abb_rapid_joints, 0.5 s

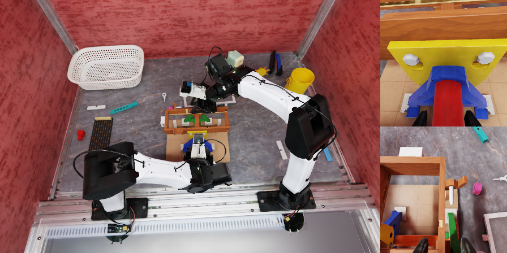R joints 33 107 89 -44 -33 -46, 328 16 156, 4 66 -75, 100 -4 2, 30. L joints -81 100 51 -23 -58 -69, 192 9 73, 86 -2 -50, -3 -100 -2, 37. Camera -133 34 831, 49 0 -87, -5 -100 -2
T_ROB_R: MoveAbsJ [32.6,106.9,89.2,-43.6,-33.2,-46.3], vmax, fine, tool0;
T_ROB_R: g_MoveTo 30.0;
T_ROB_L: MoveAbsJ [-80.6,100.0,51.4,-23.5,-58.2,-68.7], vmax, fine, tool0;
T_ROB_L: g_MoveTo 37.4;

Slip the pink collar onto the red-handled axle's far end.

T_ROB_R: MoveAbsJ [29.5,104.2,91.8,-51.9,-33.9,-49.4], vmax, fine, tool0;
T_ROB_R: g_MoveTo 31.0;
T_ROB_L: MoveAbsJ [-86.2,98.8,55.6,-37.5,-59.7,-78.6], vmax, fine, tool0;
T_ROB_L: g_MoveTo 38.2;
